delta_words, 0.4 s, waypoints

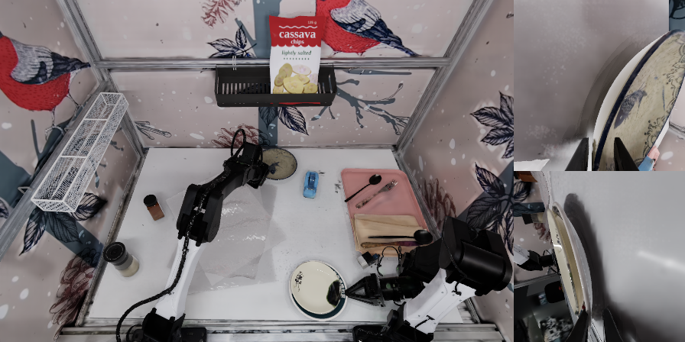R 279 871 246, -89 46 3, 45 89 -5, 15. L 30 860 695, 42 76 50, 47 -65 59, 25. Camera 887, 0 77 64, 100 0 0

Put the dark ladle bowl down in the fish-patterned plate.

R right 37 up 46 away 11 cw 4 tipright 2 close 1 L left 15 up 30 near 21 tipnear 1 open 1
